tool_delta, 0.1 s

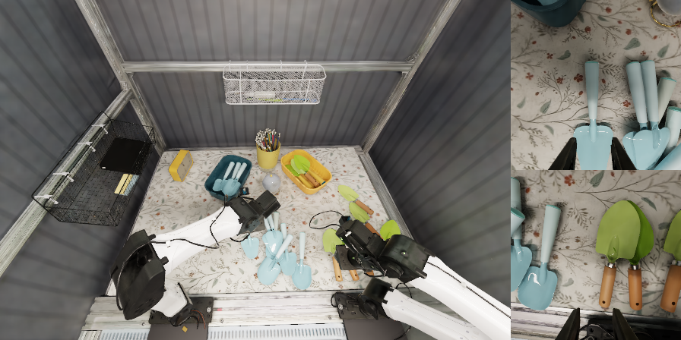R 279 674 181, -8 95 29, 100 6 7, 33. L -31 683 302, -5 92 39, 99 -1 16, 34. Camera 799, -1 78 63, 100 1 0

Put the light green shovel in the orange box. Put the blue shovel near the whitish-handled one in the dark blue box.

R479511507492499506499 L484499508504501498501
